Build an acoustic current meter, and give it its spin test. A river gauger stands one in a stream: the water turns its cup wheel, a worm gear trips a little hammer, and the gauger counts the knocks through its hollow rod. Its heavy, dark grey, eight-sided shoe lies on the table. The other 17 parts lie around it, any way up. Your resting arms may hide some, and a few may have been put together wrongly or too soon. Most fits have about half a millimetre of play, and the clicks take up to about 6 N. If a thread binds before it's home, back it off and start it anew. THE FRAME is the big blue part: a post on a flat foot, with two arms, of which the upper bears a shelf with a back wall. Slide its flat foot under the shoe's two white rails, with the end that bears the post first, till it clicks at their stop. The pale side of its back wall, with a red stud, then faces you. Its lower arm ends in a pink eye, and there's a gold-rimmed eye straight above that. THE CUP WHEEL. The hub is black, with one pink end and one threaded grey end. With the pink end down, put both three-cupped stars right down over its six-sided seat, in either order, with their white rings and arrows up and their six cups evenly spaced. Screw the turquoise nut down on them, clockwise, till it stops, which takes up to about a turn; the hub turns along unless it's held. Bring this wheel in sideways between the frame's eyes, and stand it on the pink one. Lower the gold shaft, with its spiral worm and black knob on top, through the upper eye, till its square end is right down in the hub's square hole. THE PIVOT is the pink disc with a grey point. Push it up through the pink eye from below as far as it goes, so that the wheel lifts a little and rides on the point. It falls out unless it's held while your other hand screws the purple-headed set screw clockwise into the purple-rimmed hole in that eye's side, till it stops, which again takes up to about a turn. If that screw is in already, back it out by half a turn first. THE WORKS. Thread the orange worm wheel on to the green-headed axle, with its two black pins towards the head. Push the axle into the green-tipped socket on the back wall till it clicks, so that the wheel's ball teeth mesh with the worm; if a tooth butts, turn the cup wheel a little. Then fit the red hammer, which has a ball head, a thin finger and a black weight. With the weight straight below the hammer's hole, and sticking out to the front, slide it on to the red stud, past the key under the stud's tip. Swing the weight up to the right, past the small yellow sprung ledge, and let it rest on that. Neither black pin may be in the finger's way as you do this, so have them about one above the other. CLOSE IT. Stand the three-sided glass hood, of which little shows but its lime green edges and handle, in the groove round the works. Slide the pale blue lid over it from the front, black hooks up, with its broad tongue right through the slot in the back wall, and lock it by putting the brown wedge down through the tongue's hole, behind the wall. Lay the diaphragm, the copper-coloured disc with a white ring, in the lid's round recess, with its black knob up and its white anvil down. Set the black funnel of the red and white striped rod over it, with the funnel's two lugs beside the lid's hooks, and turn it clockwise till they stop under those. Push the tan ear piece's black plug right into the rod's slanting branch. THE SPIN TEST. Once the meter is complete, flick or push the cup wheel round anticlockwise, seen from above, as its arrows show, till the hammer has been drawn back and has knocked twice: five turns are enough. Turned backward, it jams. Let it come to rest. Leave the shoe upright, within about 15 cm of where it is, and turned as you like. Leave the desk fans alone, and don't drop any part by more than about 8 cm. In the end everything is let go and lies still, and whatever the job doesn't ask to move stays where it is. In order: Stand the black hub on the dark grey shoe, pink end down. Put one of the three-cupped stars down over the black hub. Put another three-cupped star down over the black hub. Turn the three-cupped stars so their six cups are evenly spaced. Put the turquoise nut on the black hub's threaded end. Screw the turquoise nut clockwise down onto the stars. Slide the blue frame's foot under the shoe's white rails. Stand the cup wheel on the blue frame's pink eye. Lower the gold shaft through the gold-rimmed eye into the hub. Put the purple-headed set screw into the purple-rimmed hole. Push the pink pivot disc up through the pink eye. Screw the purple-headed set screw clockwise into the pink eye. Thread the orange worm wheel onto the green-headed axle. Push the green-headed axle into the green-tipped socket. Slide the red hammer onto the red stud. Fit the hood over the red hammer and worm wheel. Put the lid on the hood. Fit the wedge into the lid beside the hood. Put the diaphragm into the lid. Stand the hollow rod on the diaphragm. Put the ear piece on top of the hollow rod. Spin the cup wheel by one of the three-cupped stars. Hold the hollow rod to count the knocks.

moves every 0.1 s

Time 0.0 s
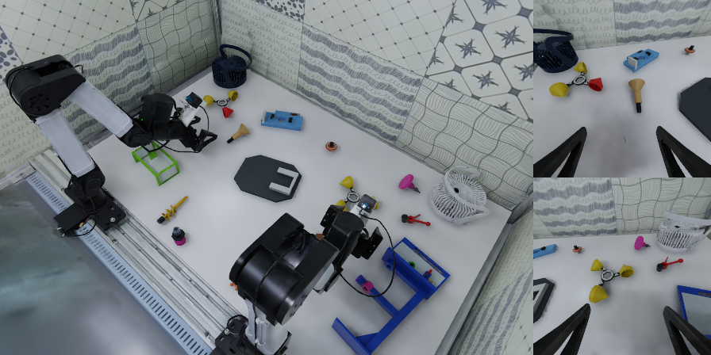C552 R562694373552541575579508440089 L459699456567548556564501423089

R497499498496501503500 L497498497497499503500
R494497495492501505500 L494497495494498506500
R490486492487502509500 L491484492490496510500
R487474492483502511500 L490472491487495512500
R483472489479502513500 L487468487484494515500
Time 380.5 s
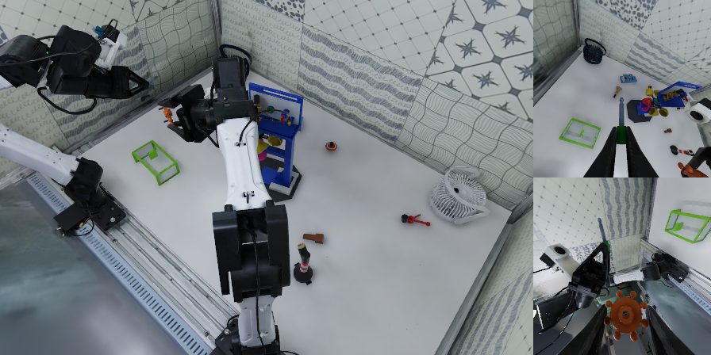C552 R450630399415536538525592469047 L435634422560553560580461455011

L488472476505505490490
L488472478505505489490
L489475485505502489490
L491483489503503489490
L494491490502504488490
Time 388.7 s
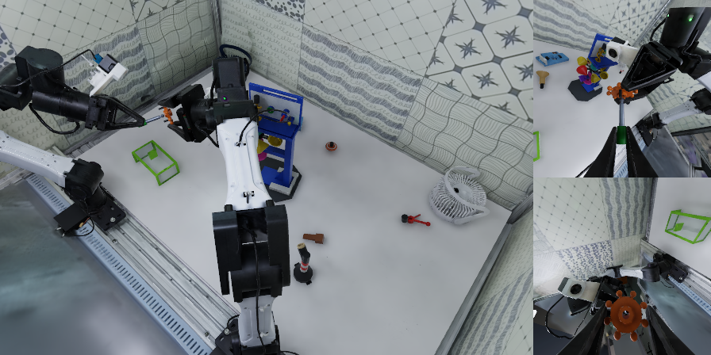C552 R450630399415536538525592469047 L440635393594533501522441422011

hold
hold
L501499500
L503497500500500499490
L505497500
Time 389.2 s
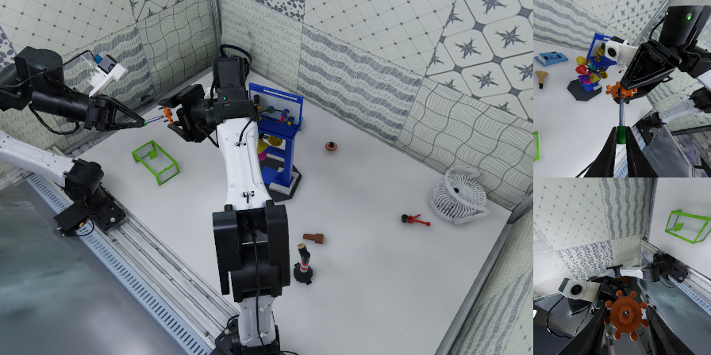C552 R450630399415536538525592469047 L440635393594533500521441422011

L507497501
L509496501
L510496502
L511496501
L511495502
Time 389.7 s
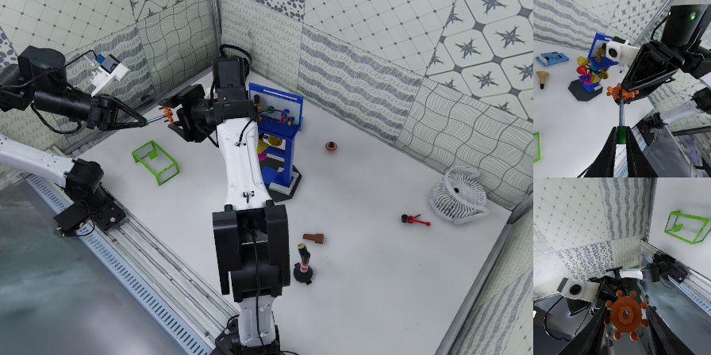C552 R450631399415537538526591469047 L441635393594534500522441422011

L509496502
L508497502500500499490
R498499498 L508496500
R498499498 L508497500
R498499498 L507497501
R499499498 L507497501
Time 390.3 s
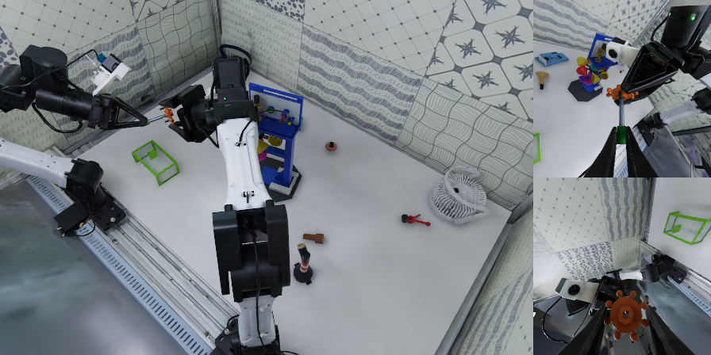C552 R450631399415537539526591468047 L441635394594534500521441422011

R498499498 L507497501
R499498499 L506497501
R499498500 L504498501
R500498501
R501498502
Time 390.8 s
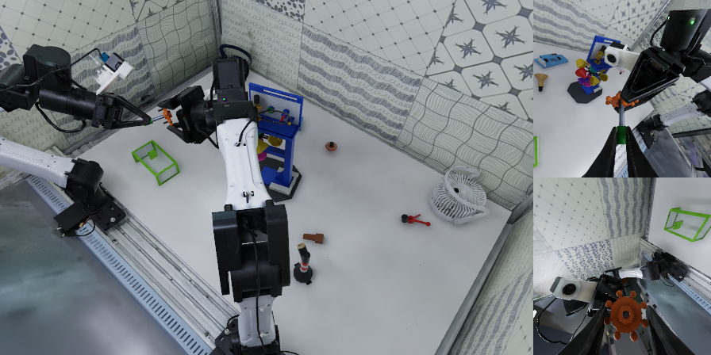C552 R450631398414537537525591468047 L443635394594534501521441422011

R501498502
R502498502
R502498502
R501498502
R501498502 L500498499499501500490
R501498502 L502497498499503500490
R501498502 L504497498499503500490
R501499502 L507497498499504501490
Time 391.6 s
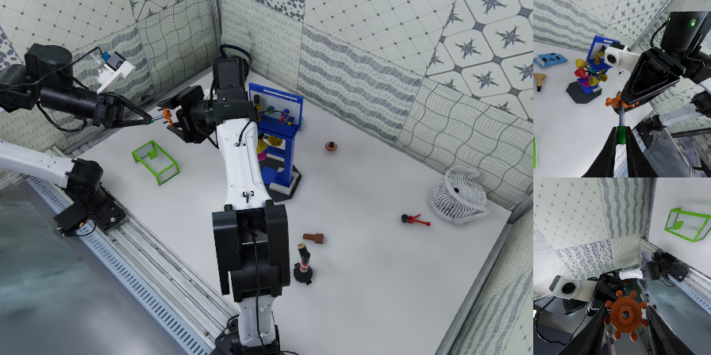C552 R450631398415537537525591468047 L444634394594533500521440423011

R501499501 L508497498499504502490
R501499501 L508497499499505503490
L505497497499505502490
L505498497499505502490
L505498497499504502490
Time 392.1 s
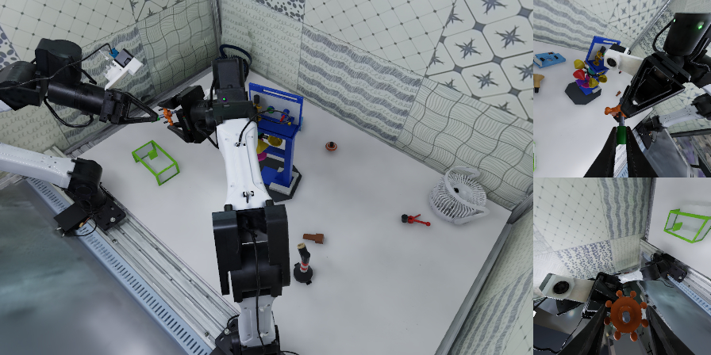C552 R450631399415537537526591468047 L447634396594535498521440423011

L504499497499504502490
L503500497499504502490
L502501497499503503490
L501501497499503503490
L500501497499503503490
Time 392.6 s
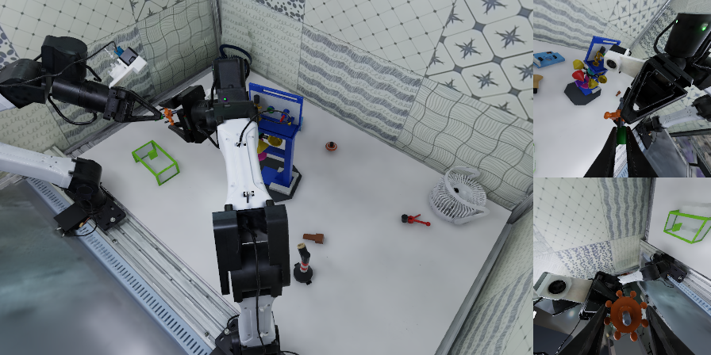C552 R450631399415537538525591468047 L448634397593536497521439423011

R499498499 L499502496499503502490
R498498499 L498502496499503502490
R499498499 L498502496500502502490
R499498499 L498502496500502502490
R499499499 L498502496
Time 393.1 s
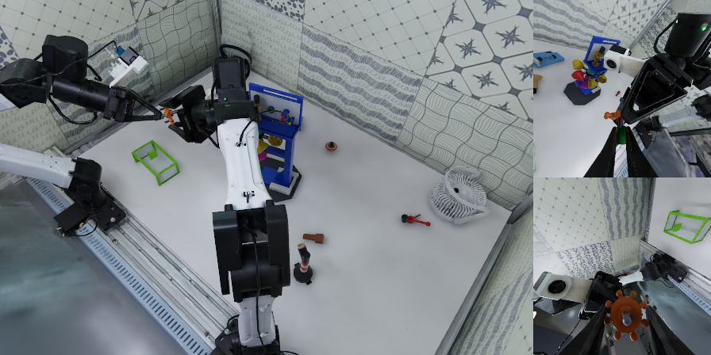C552 R450631399415537538525591468047 L448634397593536497521439423011

R499499499 L498502497
L498502497
L499502497
L499502498
L499502498
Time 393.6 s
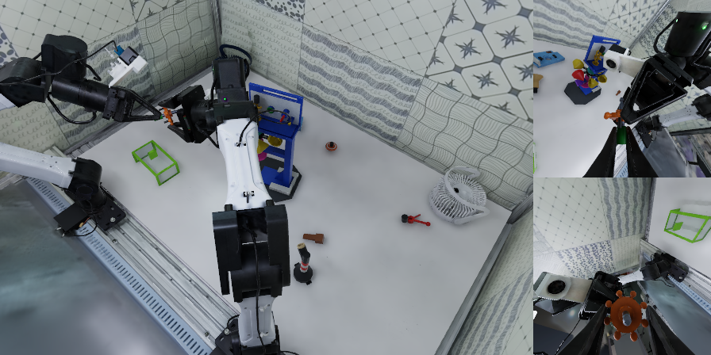C552 R450631399415537537525591468047 L448633396593537497521440423011

L500502498
L500502498
L500502498
L500502499
L500502499
L500502499
L500502499
L500502499
R500499501501500500530 L500502499
R500499500501500500530 L500502499
R500499501501500500526
